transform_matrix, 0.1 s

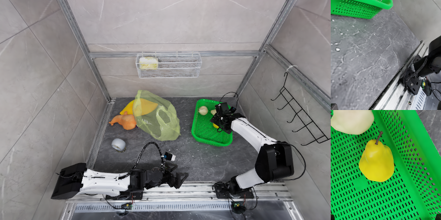R 367 -296 139, 47 -28 -84, -65 -75 -11, 90. L 77 -1 144, 35 -87 -33, -63 -49 61, 93. Camera -123 76 883, 64 0 -77, -1 -100 0
right matrix: 0.596 -0.653 0.467 0.367 -0.599 -0.749 -0.284 -0.296 0.535 -0.111 -0.837 0.139; gripper: 0.090
left matrix: 0.691 -0.631 0.352 0.077 0.002 -0.485 -0.874 -0.001 0.723 0.605 -0.334 0.144; gripper: 0.093

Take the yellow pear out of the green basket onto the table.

right matrix: 0.496 -0.789 0.362 0.387 -0.679 -0.613 -0.404 -0.292 0.540 -0.046 -0.840 0.139
left matrix: 0.691 -0.631 0.353 0.077 0.003 -0.485 -0.874 -0.001 0.723 0.605 -0.333 0.144
